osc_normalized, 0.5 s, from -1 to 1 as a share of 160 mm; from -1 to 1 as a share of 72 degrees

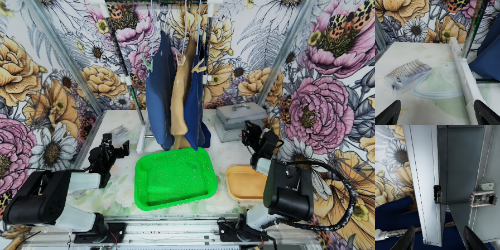R 443 -379 179, 98 16 -14, -14 1 -99, 61. L 397 305 107, 96 -3 -27, -2 -100 3, 93. Camera -64 -64 795, 65 -1 -76, -1 -100 0

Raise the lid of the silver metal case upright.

[0.002, 0.006, 0.017, 0.001, -0.007, 0.000, -0.33, 0.000, 0.000, 0.000, 0.000, 0.000, 0.000, -1.00]
